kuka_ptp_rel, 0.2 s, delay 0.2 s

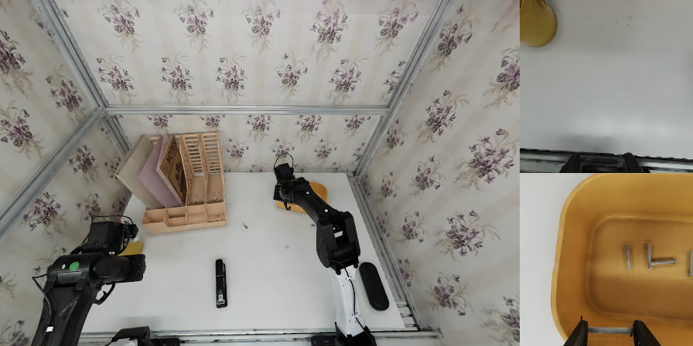R joints 17 132 110 -41 12 26, 535 -162 86, 50 -6 -86, -18 -98 -4, 31. L joints 4 56 64 -79 0 0, 181 314 211, 33 3 -94, 7 -100 -1, 28. Camera -63 -26 883, 68 -3 -73, -2 -100 2

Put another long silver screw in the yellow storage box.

R: PTP_REL {A1 -3.26, A2 2.06, A3 1.82, A4 -1.61, A5 -2.36, A6 -2.15}
R: GRIP(27.0)
L: GRIP(27.6)
